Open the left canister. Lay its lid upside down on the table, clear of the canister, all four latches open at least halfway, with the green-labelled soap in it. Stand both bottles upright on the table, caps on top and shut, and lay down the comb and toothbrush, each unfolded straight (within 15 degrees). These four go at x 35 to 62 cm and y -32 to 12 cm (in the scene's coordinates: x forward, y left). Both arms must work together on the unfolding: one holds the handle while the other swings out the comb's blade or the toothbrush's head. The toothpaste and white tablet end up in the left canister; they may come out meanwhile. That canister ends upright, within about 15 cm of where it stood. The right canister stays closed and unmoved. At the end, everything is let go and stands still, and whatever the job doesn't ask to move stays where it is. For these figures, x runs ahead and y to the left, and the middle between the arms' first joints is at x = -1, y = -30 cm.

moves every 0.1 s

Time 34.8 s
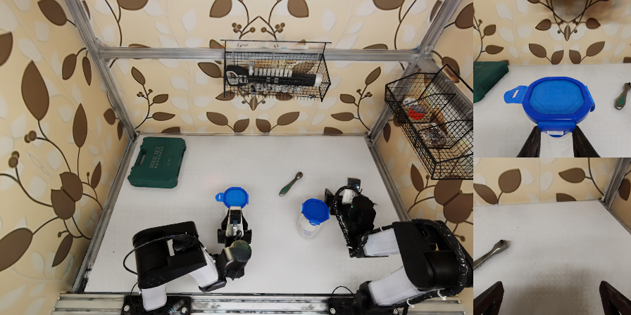C550 R596696377509533594600502490095 L501686351502511599600501498033

L503518495490510508500
L505526493485514511500
L507534491482517514500
L504534489478521514500
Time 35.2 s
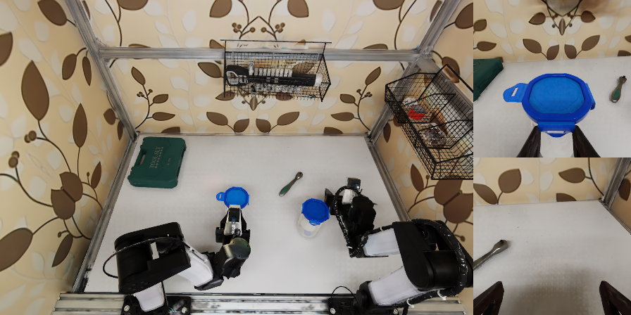C550 R596696377509533594600502490095 L501686351508518598600502492033

L501534486475525514500
L499534482472529514500
L498533480471529514500
L497532479471529515500
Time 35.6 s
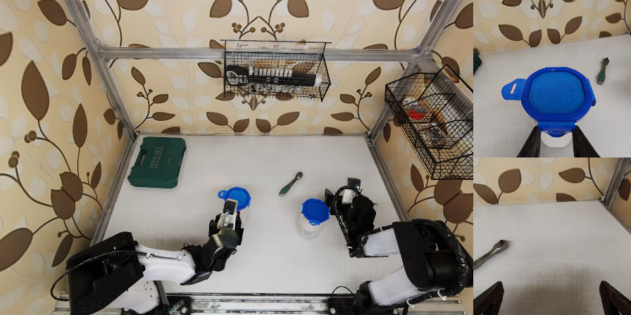C550 R596696377509533594600502490095 L500686351524532591596502474033

L495531478472529515500
L494528479473528516500
L493526479474528516500
L492525479475527517500
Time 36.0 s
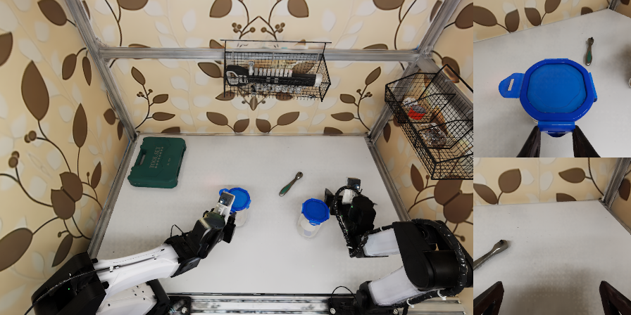C550 R596696377509533594600502490095 L498686350541551576588501452033

L491523478476527517500
L489522479476527517500
L487520479477526517500
L486519480477525518500
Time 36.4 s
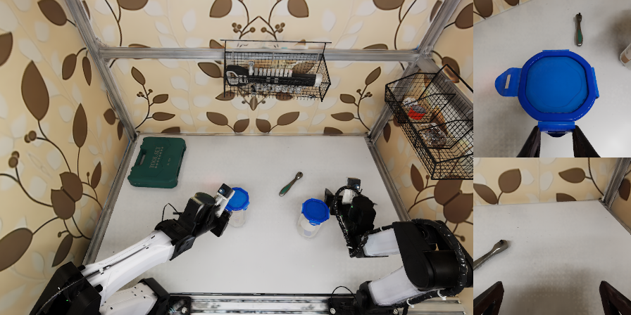C550 R596696377509533594600502490095 L495686351548566558577501436033

L486517480478525518500
L485516481479524519500
L484515482480523519500
L484513483481523519500
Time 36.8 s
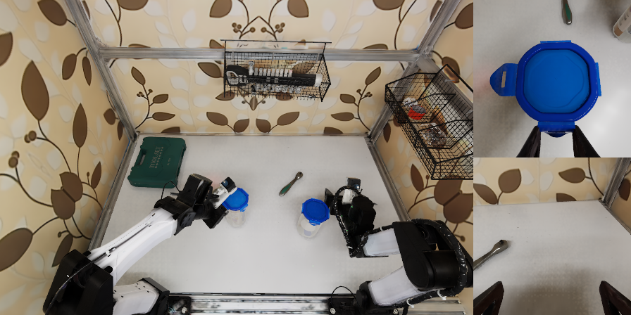C550 R596696377509533594600502490095 L492686352547578541565501424033

L482512484482522520500
L482511485483522520500
L482509486484522521500
L482508488485522521500
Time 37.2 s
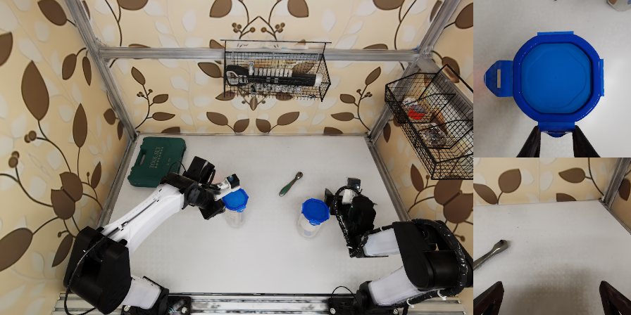C550 R596696377509533594600502490095 L490685354539590521547501412033

L481507490485521522500
L482506491487521522500
L482505493488521522500
L483504494490521523500
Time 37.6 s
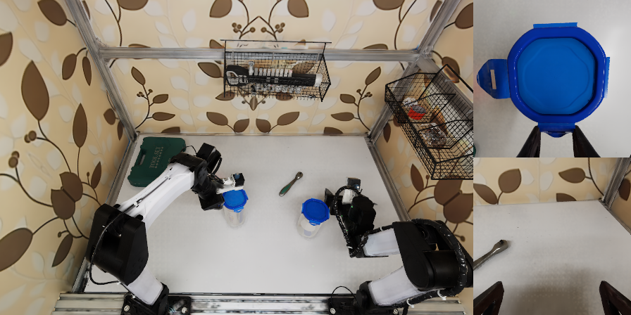C550 R596696377509533594600502490095 L488685356528596509532500405033

L483503496491522524500
L484502499493522524500
L485501501495522524500
L487500503497522524500
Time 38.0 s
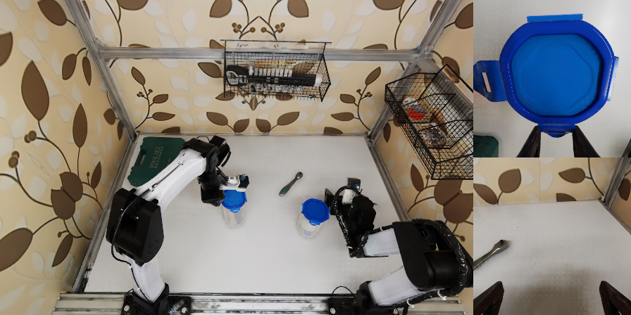C550 R596696377509533594600502490095 L486684359509600499511498401033

L488500505498522524500
L493499508499521523500
L497499510501520521500
L501500509502517516500
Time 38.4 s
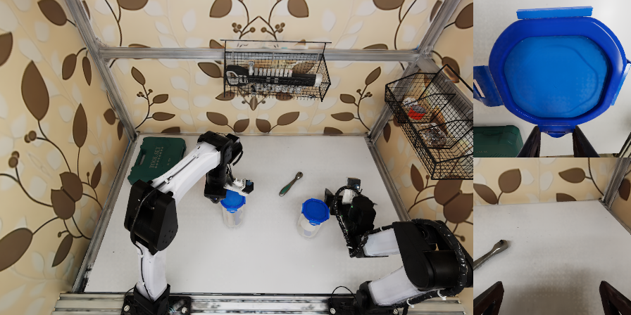C550 R596696377509533594600502490095 L485683362489599499492498400033

L505501508502514511500
L505502506501509507500
L505502505501506504500
L505502503501504502518
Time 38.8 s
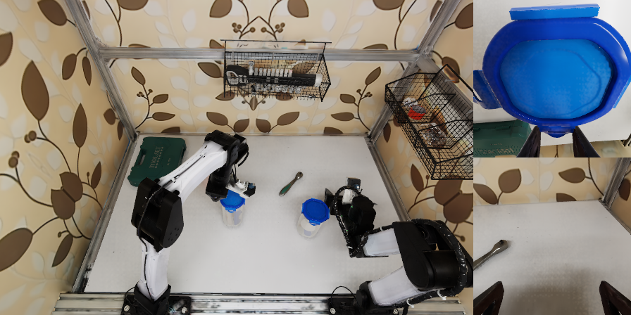C550 R596696377509533594600502490095 L485683363482598501485498401036

L505503503501503501518
L505502502501503500512
L503499499
L501497498
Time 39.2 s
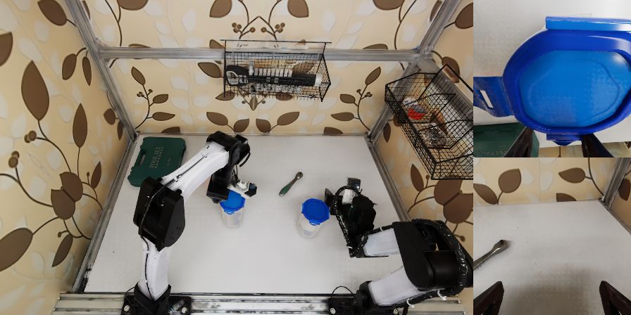C550 R596696377509533594600502490095 L486684364482598502483499401050

L501497498
L506498497498502497500
L511499495497502494500
L509493496497498487500
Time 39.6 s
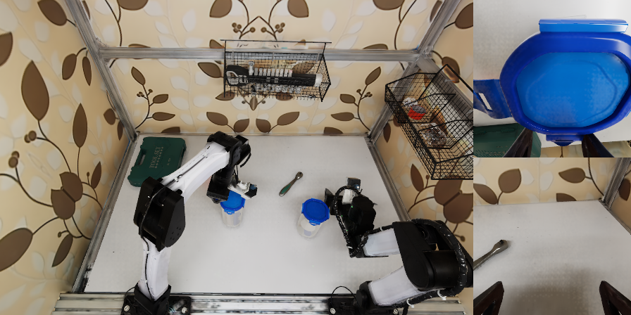C550 R596696377509533594600502490095 L486684364482598502481499402050

L508487498497493481500
L505483500499487476500
L502479502501482474500
L501480499502479474500
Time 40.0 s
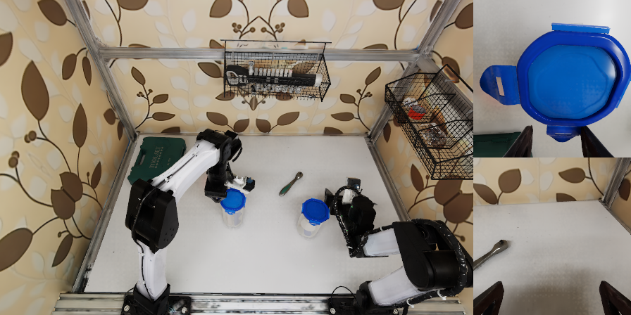C550 R596696377509533594600502490095 L487683364497600499488498401050

L503482497502478474500
L505485495503477474500
L506486497504476474500
L507486498505475474500
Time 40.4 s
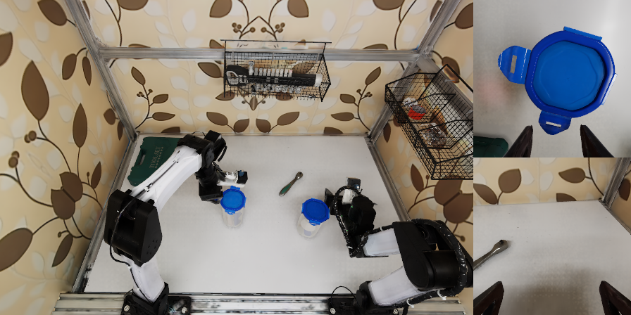C550 R596696377509533594600502490095 L486680361519598503511501401050

L507487499506475474500
L507487500507475474500
L507487500508475474500
L507486502510475475500
